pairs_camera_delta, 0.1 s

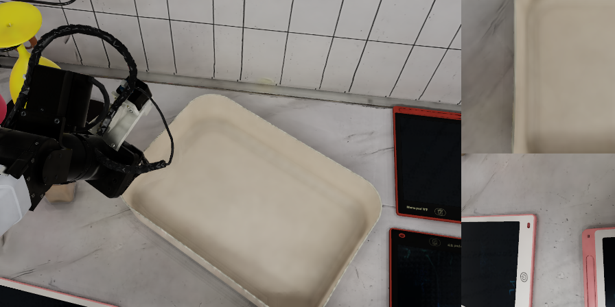R -48 269 576, -40 -11 91, 81 41 41, 35. L -146 7 725, 34 2 94, 81 51 -30, 40. Camera 766, 1 -51 -86

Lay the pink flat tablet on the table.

R: position x=-1 y=-2 z=-3 rotation rx=+0.3 ry=-0.5 rz=+0.4 grip=+1 | L: position x=-1 y=+1 z=+3 rotation rx=-0.3 ry=-0.3 rz=+0.2 grip=+1
